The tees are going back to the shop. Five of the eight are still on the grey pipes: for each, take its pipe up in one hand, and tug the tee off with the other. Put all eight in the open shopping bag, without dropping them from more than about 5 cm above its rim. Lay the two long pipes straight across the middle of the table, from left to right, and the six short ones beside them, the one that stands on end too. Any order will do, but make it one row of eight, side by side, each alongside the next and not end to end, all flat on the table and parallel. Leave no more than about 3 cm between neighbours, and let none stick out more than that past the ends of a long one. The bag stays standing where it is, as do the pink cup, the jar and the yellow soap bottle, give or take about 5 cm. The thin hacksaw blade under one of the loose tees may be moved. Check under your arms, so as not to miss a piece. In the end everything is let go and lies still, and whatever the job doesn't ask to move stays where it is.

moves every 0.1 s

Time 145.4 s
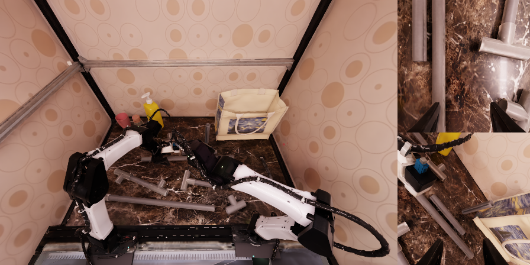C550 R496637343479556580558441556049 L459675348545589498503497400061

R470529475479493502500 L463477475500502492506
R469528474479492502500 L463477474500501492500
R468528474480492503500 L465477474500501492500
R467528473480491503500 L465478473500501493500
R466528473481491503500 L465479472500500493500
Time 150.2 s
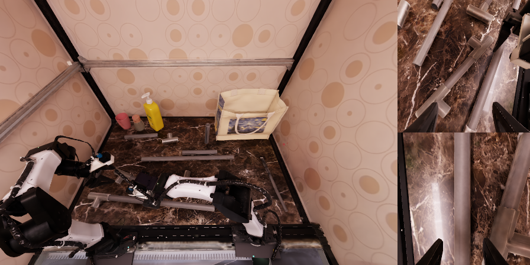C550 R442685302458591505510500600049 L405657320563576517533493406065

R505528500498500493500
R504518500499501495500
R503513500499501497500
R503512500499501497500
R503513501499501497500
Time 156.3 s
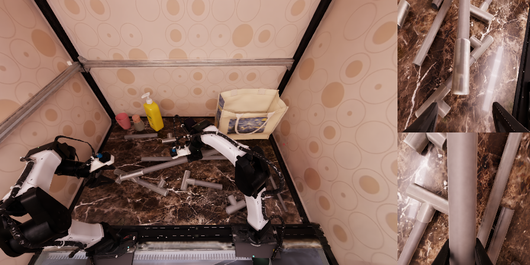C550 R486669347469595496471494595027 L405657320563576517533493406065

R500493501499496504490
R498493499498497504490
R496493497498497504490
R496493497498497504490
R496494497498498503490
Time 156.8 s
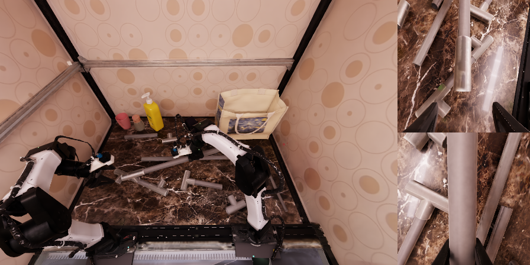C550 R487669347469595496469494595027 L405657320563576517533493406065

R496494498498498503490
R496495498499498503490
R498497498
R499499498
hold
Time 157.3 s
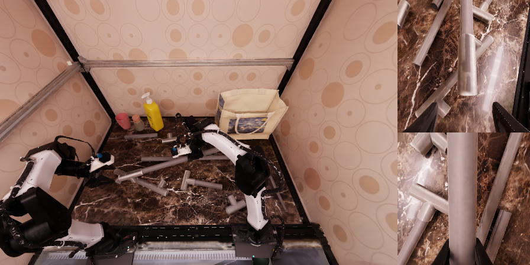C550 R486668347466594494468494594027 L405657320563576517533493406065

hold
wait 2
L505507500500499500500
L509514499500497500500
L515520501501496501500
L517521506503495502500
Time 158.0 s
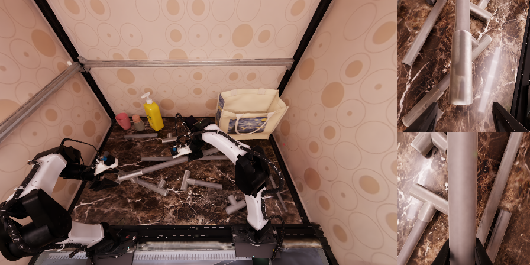C550 R486668347466594494467495594027 L409662317563576515535490407065

L515517511504498502500
L511514513504500501500
L507510514504501500500
L506509511504502499500
L505507509503501499500
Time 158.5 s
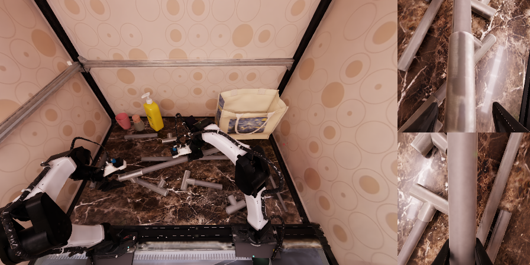C550 R486668347466594494467495594027 L413667319561578515534492406065

L504506507
L504504506502500498460
L503502505501500498460
L502501505501500498460
L503500504501500498468
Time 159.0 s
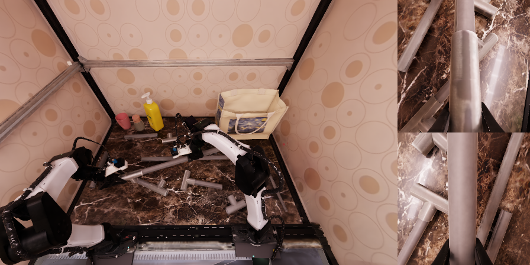C550 R486668347466594493467495594027 L413668320561578516533493406032

L503500504501500498469
L502500504501500498469
R507502502500501499490 L499502503
R513503504500502498490 L496503502501500500490
R526506509501502496490 L489506501501500502490
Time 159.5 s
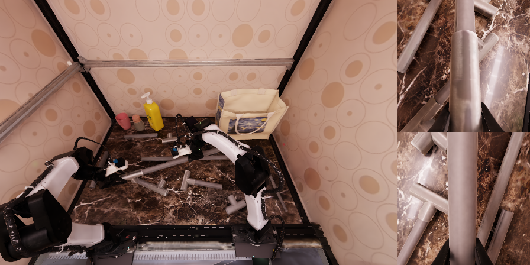C550 R486669347466594493467495594027 L413669320562577515533492406032

R537508514501503494490 L483509499501500504490
R536506513502503493490 L484508499500499504490
R544505516503503491490 L478511497500499506490
R550506518504504489490 L472513496499499509490
R556507519504504488490 L468516494499499511490
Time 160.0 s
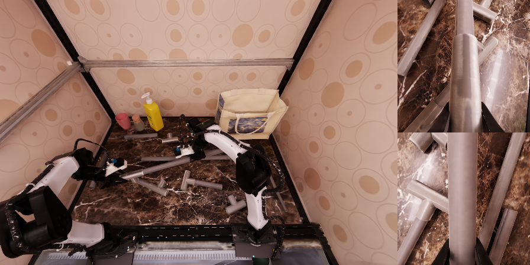C550 R488671347464593491468497595027 L414669321565574516532492406032

R554505517504504487490 L470515494498499512490
R534501510504501491490 L482510495499502509490
R516498502503498494490 L487508495499503506490
R512498499502497496490 L488507496500502505490
R513497501502498496490 L488506496500501505490
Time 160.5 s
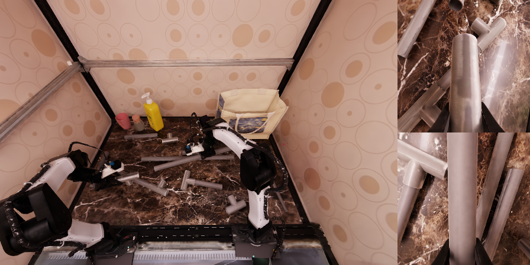C550 R504675354475597496474498596027 L406673320558580516535493407032

R513498501502498497490 L489505497500501505490
R514497502502499497490 L490506496499501504490
R515498502502499497490 L490506496499501504490
R514497503502499497490 L490506496499501504490
R510496502502499498490 L491505496500501504490
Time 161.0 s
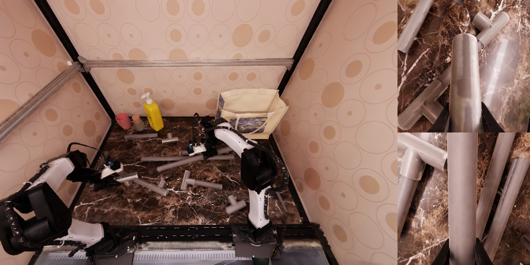C550 R507676355477597496474498597027 L404674320556581516535493407032

R507495501502499498490 L492504496500501503490
R505495500 L493503496499501503490
R505494500 L494502497499501503490
R505495500 L495502497499501503490
R504495500 L495502497
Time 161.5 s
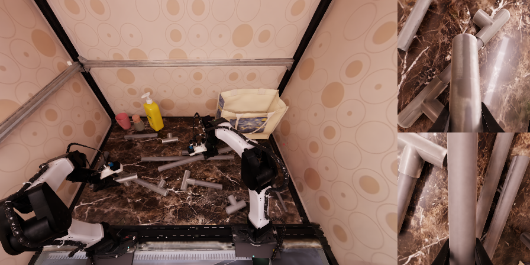C550 R508676355478597496474498597027 L404675319556582515535494407032

R504495499 L496502497
R503496499 L497501498
R502498499 L498500499
hold
hold
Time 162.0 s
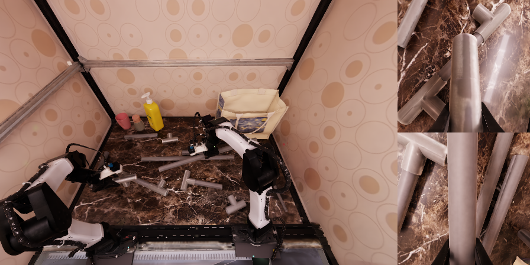C550 R509674355479598497473497596027 L403675319554583515534494406032

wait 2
R491503500500502502490 L505494507507502498490
R481504500499504503490 L510489515513505496490
R468507499499506505490 L515483523520507494490
R458509500499508507490 L519478530526508493490
R451512500499510508490 L522474534529509492490
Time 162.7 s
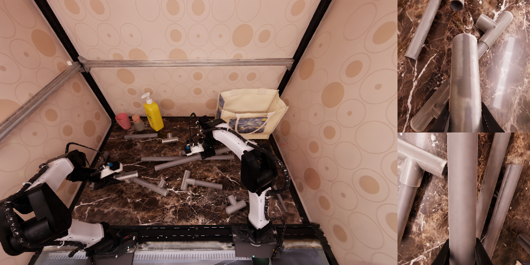C550 R504674354477597499476496597027 L404674322557579521531503405032

R449516501498511509490 L524472535531510492490
R450520502497512509490 L524472534531510491490
R450523503497512509490 L523472534531510490490
R451525503497513509490 L524471533530511489490
R451527503498513509490 L524470533531511489490
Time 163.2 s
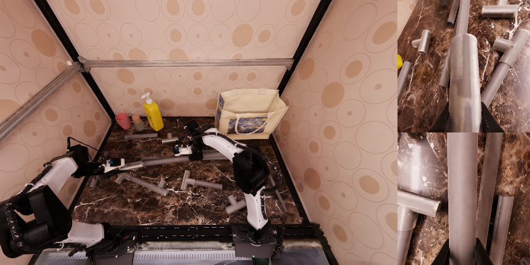C550 R487678353469595502489494599027 L411666334567564538520533408032

R462536503498510508490 L525470533530511489490
R472543503498508507490 L524471533530511489490
R481536504498506506490 L518478524523509491490
R485524506499504505490 L517481522521509491490
R485512507500502505490 L516481520519508491490
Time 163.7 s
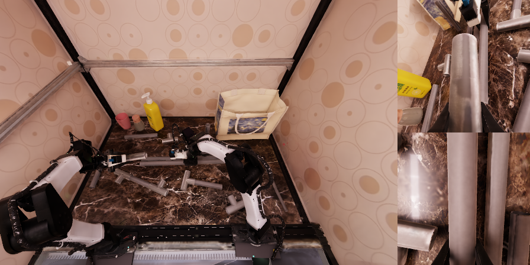C550 R481688352467594503497495600027 L417659344576547546515556418032

R487508506500501505490 L517481519519509491490
R488509503499501504490 L514484514515507493490
R489509502498501503490 L512486512513506493490
R491509501 L512486511511505493490
R495507501 L512488510510505493490
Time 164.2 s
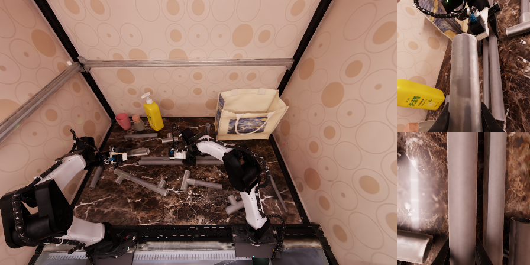C550 R479690352464593503498496600027 L420655349580536547513566426032

R496500502 L512488509509505494490
R496496502 L511489508509505494490
R497495502 L511489507509505494490
R498496501 L511489507509505494490
R499498500 L509491505506505495490
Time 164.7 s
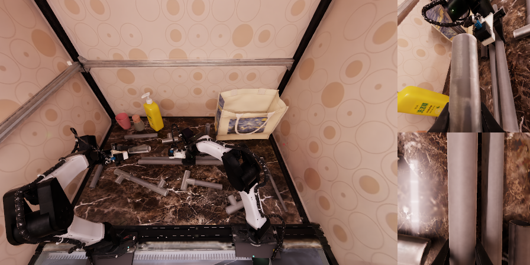C550 R479690353463593503499496600027 L422653352583530547513572432032

L508493503505504496490
L507493501503503496490
L506492501504503497490
L506493500503503497490
L507493500503503497490
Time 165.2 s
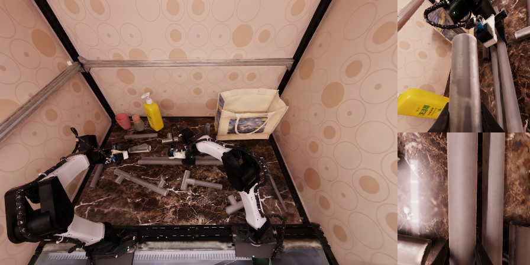C550 R478690353463593503498496600027 L422653352584528547513573433032

L506494500502503498490
L504496500
L501498500
hold
hold
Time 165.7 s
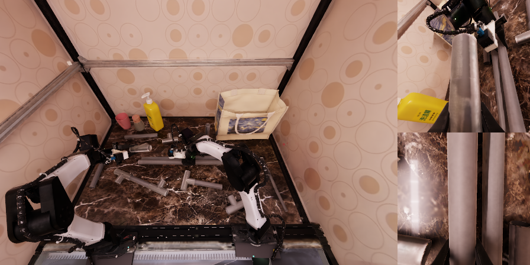C550 R478690353463593503498496600027 L424652352586525545513574434032

hold
hold
hold
hold
hold
hold
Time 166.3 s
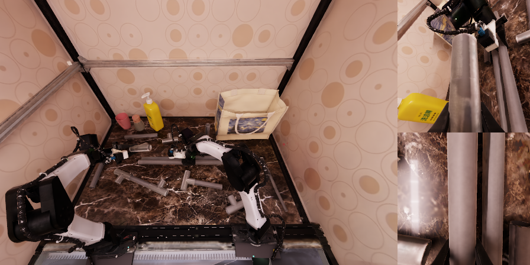C550 R478690353463593503498496600027 L423651352586525545513574434032

hold
R500503500499500499490
R499508499498499497490
R500512499498499497490
R501519497497500496490
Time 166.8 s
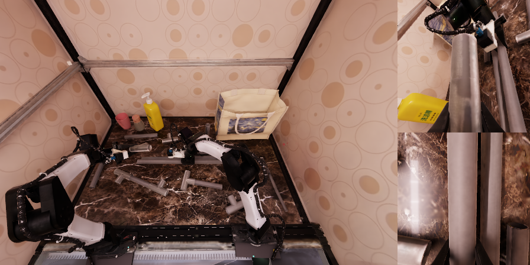C550 R477689353463593503498496600027 L424651352586525545513574434032

R504523495496500496490
R505523496496500496490
R505520497496500496490
R505518497497500496490
R505515497497500497490
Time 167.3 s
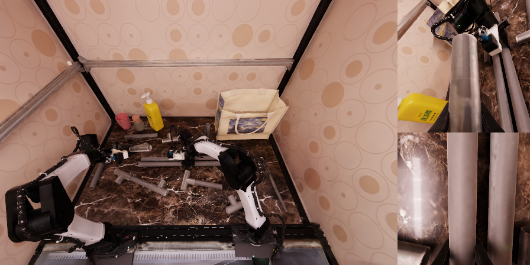C550 R478694352466594500498499600027 L423651352586525545513574434032

R504512498498500497490
R504511498498500498514
R504511499498500498512
R504511499498500498510
R504511499
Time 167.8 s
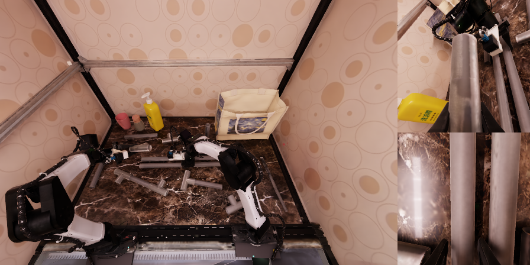C550 R478694352466594499498500600038 L423651352586525545513574434032

R504510499
R503507499
R501499500501500499500
R500493501502500500500
R500484503504500502500
R499476504505500503500
R498465506507500505500
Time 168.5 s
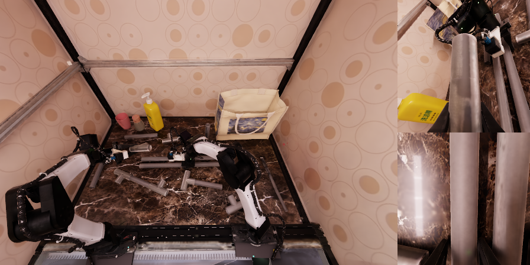C550 R478696352467594498497501600038 L423651352586525545513574434032

R497454507509501507500
R498447507509501507500 L510502502501500501490
R499447505507500506500 L520503504
R507449504503501507512 L532505506503500502490
R513451504501501508512 L538505507504500502490
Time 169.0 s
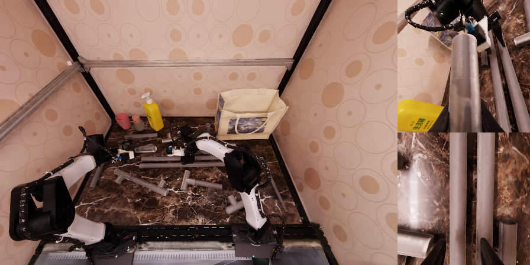C550 R478683354462592504498495600045 L431655353587527542510573432032

R520450504500502510516 L539500510507498503490
R522447504500502511510 L537496513509497503490
R520445503500502512513 L537495513509496503490
R518445501500501512509 L536494514509495502490
R518447500500500512505 L536496514509494502490
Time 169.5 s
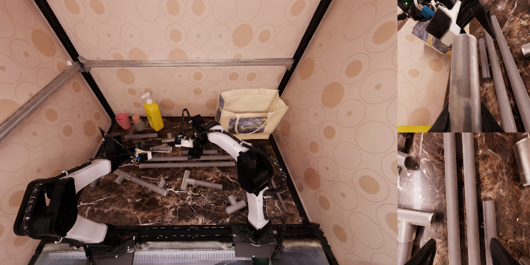C550 R486671357455589504503497600065 L447656355586529541506576436032

R519448499500500512500 L536499515508494501490
R520449498500500512500 L536503515507493501490
R520448498500501512500 L535505515507492500490
R512458495500500510500 L522502512506493500490
R511460495500500510500 L519500512506493499490
